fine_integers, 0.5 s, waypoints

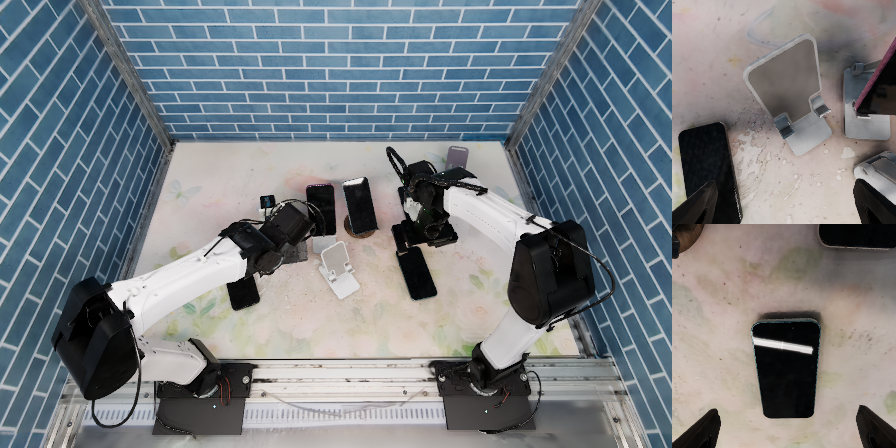R 291 -189 94, 3 0 -100, 20 -98 0, 92. L 272 157 131, 56 10 -82, 14 -99 -2, 93. Camera -132 21 854, 54 -1 -84, -1 -100 0
29103,-18941,9439,-31229,-3206,-399,9204,27224,15737,13122,-29358,-2042,-9172,9271

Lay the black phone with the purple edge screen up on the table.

29092,-18926,9434,-31230,-3207,-395,9340,32021,9913,16123,-27389,-1736,-13991,9335
